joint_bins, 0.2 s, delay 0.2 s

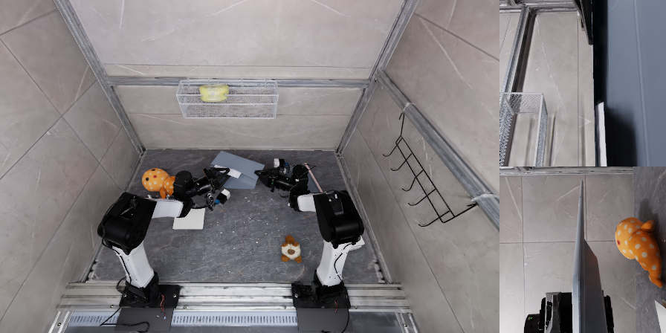R joints 12 108 50 58 -55 91, 421 -81 191, 41 91 -1, -2 0 -100, 5. L joints -19 105 46 60 39 90, 413 47 201, 53 -85 1, 1 -1 -100, 29. Camera -141 -40 894, 65 -1 -76, 0 -100 1

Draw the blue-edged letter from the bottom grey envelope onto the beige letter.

128 128 128 128 128 128 0 128 128 128 127 128 128 38
